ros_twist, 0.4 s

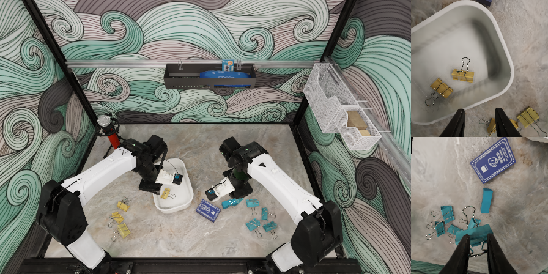R 223 -155 174, 0 12 -99, 91 42 5, 18. L 263 127 138, -2 -15 -99, -99 13 0, 37. Camera -134 -60 893, 66 0 -75, 0 -100 0

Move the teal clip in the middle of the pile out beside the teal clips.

right_twist: {linear: {x: -0.020, y: -0.064, z: -0.010}, angular: {x: -0.08, y: 0.05, z: -0.11}}
right_gripper: {position: 0.000}
left_twist: {linear: {x: 0.046, y: -0.052, z: -0.030}, angular: {x: -0.01, y: 0.01, z: -0.25}}
left_gripper: {position: 0.038}
